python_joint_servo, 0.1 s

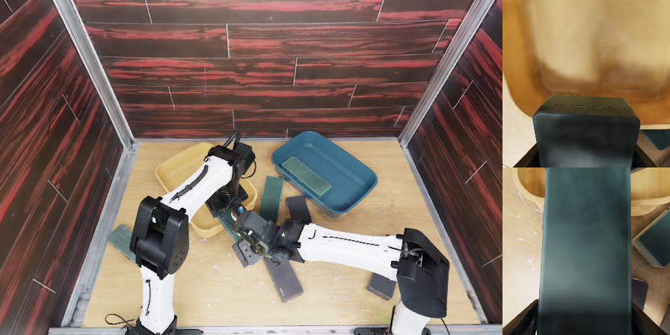R joints 63 104 77 -34 14 23, 234 73 115, 42 32 -85, 60 -80 0, 77. L joints -29 113 99 -75 -9 -64, 345 150 121, 7 14 -99, 59 -81 -7, 69. Camera -123 70 896, 63 0 -78, -1 -100 0
right.servo_j([1.104, 1.807, 1.342, -0.593, 0.245, 0.398])
right.gripper.move(0.077)
left.servo_j([-0.499, 1.976, 1.726, -1.318, -0.150, -1.114])
left.gripper.move(0.069)

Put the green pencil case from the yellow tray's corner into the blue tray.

right.servo_j([1.106, 1.805, 1.339, -0.590, 0.250, 0.397])
right.gripper.move(0.056)
left.servo_j([-0.499, 1.975, 1.728, -1.318, -0.150, -1.112])
left.gripper.move(0.056)
